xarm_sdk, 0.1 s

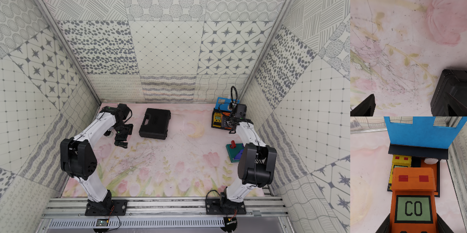R 446 -384 140, 63 -8 -77, -12 -99 0, 52. L 326 235 122, -3 -6 -100, 100 -8 -2, 92. Camera -106 -40 878, 63 -1 -78, -1 -100 1
right.set_servo_cartesian([445.5, -383.8, 140.0, 179.9, -39.4, -6.6])
right.set_gripper_position(475)
left.set_servo_cartesian([326.1, 234.7, 122.3, -178.8, 3.4, 85.4])
left.set_gripper_position(839)

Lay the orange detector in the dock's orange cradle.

right.set_servo_cartesian([458.2, -416.6, 126.3, 180.6, -39.6, -12.1])
right.set_gripper_position(368)
left.set_servo_cartesian([326.1, 234.6, 122.4, -178.9, 3.4, 85.4])
left.set_gripper_position(843)
